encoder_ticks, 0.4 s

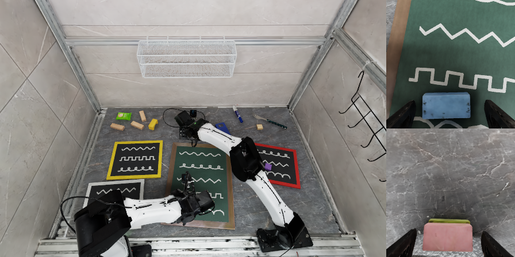R joints 36 149 129 -43 24 38, 528 -4 38, 57 -8 -82, -14 -99 0, 83. L joints -70 91 45 -29 -28 -63, 180 52 42, 51 -5 -86, -4 -100 3, 84. Camera -111 69 898, 62 -7 -78, -11 -99 1
2459,3741,3521,1557,2318,2478,83,1255,3088,2556,1723,1728,1326,84

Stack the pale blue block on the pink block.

2447,3555,3325,1646,2326,2486,84,1255,3106,2549,1731,1725,1320,84
